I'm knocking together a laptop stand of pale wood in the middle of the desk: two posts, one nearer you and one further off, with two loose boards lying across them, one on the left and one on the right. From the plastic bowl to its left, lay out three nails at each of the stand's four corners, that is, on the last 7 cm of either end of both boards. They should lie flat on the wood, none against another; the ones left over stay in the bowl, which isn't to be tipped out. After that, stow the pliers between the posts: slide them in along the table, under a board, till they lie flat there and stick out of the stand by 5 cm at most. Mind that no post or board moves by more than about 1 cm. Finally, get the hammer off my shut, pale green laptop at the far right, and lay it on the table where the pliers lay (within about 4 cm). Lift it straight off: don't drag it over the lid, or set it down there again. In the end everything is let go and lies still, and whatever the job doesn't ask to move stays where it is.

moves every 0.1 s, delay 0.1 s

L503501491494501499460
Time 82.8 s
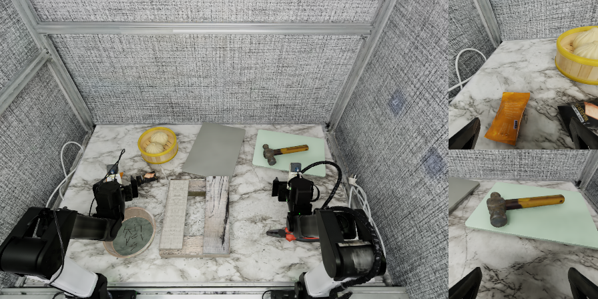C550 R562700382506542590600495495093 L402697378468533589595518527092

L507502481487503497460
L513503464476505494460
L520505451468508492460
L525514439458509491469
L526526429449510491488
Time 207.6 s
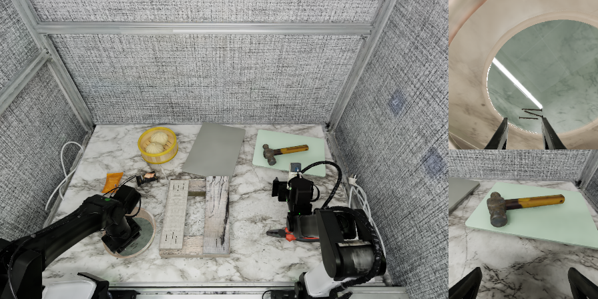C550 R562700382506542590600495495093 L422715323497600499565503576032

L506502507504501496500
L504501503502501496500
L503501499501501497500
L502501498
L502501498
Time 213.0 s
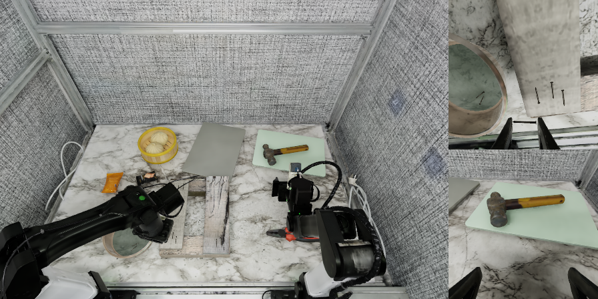C550 R562700382506542590600495495093 L454697325495599510594508466023

L557502495493554501490
L556502495493554501490
L554503493493555501490
L552503492492555502490
L550506491492555503490
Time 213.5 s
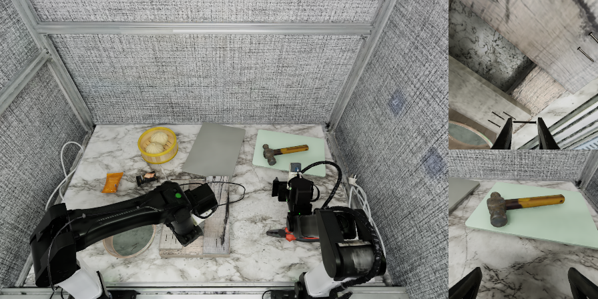C550 R562700382506542590600495495093 L475696325499600508558507419023

L548509491491556504490
L533519491493542503490
L521528491494529501490
L507525492495515500490
L504519494496508499490
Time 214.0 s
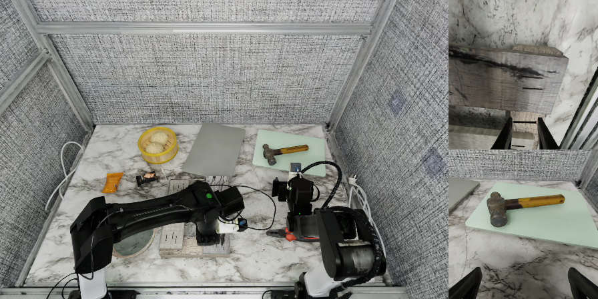C550 R562700382506542590600495495093 L490699324499600504506504400023

L504515495496504499490
L503513494495502500490
L503513494495502500490
L502513494495501500490
L501512494496501500490
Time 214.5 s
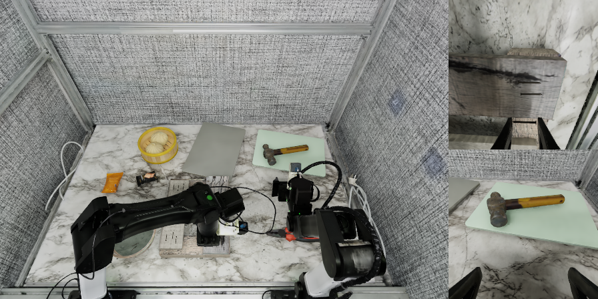C550 R562700382506542590600495495093 L491701324500600503503503400023

L500508496497500500490
L501503498
L502500500499500500504
L501500500
L500499501500500500490
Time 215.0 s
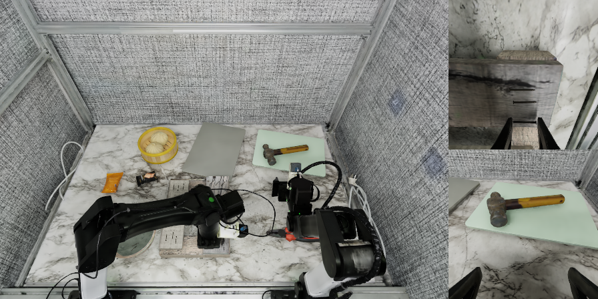C550 R562700382506542590600495495093 L490703323499600500503500400023

L501497501
L501497501
L501497501
L501497502
L501497502
L501497501
L502499502
L503500502
L502502502500500500490
L501503502
L500504501500500502504
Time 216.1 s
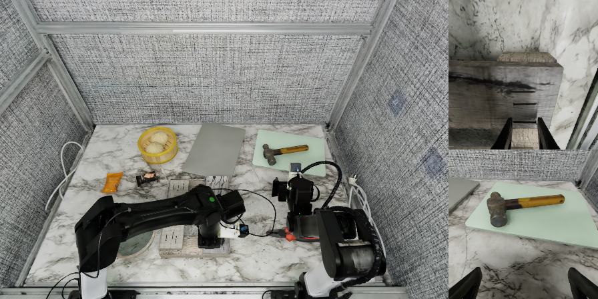C550 R562700382506542590600495495093 L491703323500600500502500400023

L500505501
L500505501500500502514
L499506500500499502507
R504498490494491495478 L499505500
R509496479489482490478 L498505500
